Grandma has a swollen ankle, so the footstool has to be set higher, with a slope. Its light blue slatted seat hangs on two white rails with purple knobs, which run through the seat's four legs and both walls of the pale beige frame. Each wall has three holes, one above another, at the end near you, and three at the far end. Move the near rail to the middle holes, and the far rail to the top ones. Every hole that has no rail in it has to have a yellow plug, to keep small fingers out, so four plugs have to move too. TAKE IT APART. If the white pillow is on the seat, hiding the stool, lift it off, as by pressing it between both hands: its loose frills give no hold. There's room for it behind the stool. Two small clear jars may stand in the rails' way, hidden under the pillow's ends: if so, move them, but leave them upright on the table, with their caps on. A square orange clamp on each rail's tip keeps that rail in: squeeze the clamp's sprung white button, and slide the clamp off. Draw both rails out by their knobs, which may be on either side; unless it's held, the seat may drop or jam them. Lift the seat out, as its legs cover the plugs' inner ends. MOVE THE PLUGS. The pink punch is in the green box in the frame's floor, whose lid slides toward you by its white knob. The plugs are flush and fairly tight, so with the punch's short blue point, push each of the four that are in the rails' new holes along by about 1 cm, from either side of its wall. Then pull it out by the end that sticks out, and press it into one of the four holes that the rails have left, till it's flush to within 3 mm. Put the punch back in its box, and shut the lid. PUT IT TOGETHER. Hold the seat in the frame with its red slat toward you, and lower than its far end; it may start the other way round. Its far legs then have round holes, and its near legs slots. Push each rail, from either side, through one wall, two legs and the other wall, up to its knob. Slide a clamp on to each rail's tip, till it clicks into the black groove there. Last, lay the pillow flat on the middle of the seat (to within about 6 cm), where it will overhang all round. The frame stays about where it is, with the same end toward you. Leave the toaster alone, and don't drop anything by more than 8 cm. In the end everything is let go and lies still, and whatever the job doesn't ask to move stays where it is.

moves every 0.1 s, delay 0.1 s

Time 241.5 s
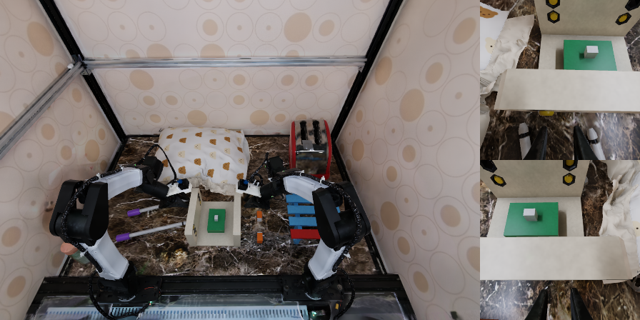C550 R505698359430571499501502600025 L448698359571571499500499400025

R514500484500498500509 L490499485500502500509
R511500485 L493500484
R509500490 L495501488
R508500493 L496501490
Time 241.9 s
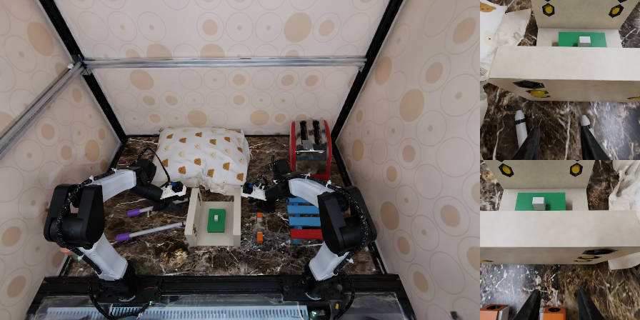C550 R510698355431572500500501600039 L443698356570571500500500400040

R507501492 L497502490
R507501491 L497502489
R507501490 L497502489
R506500492 L497501490
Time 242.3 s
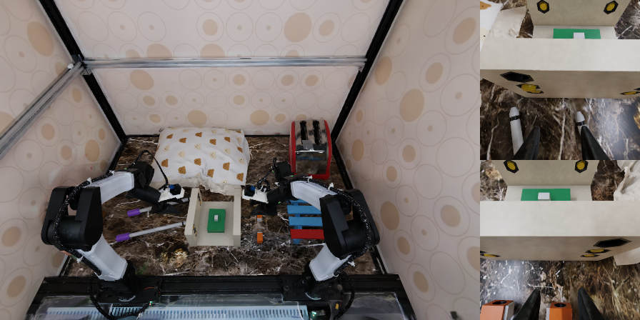C550 R511699353431572499500501600039 L442699354570571500500500400040

R504500495 L498501493
R503499498 L499500495
R503499499 L500500496
R503499499 L500500496
